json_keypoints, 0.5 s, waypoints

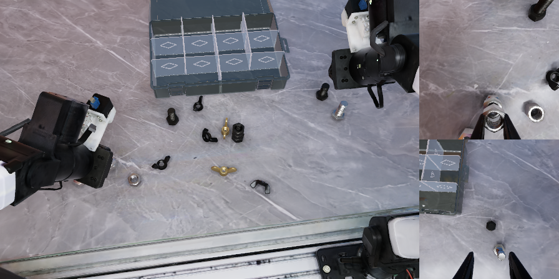R 327 -308 134, 58 -1 -82, 0 -100 0, 40. L 246 160 49, 43 -26 -87, -50 -86 1, 23. Camera -101 6 706, 48 -7 -87, -14 -99 0
{"right": {"points": [258.3, -307.3, 232.4, 327.5, -277.9, 134.2, 327.4, -338.0, 134.4]}, "left": {"points": [194.6, 191.4, 153.6, 234.9, 141.9, 49.7, 256.6, 179.0, 49.3]}}

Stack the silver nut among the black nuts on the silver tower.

{"right": {"points": [258.3, -307.1, 232.4, 327.7, -277.8, 134.2, 327.5, -338.0, 134.6]}, "left": {"points": [195.5, 190.2, 153.5, 238.7, 142.8, 50.2, 258.0, 176.3, 50.2]}}
